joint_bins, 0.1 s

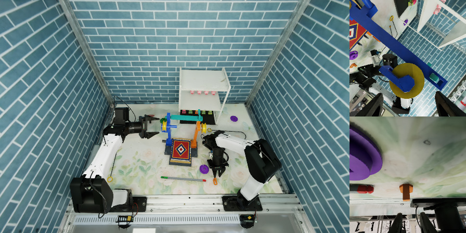R joints 30 100 60 -80 -12 22, 131 -187 54, -54 -6 -84, 9 -100 1, 25. L joints -2 77 66 -32 62 -86, 315 144 279, 30 -90 -32, 64 -5 76, 70. Camera -122 58 892, 63 -1 -78, -1 -100 0

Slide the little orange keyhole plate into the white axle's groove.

129 129 126 130 128 129 69 128 128 128 128 128 128 195
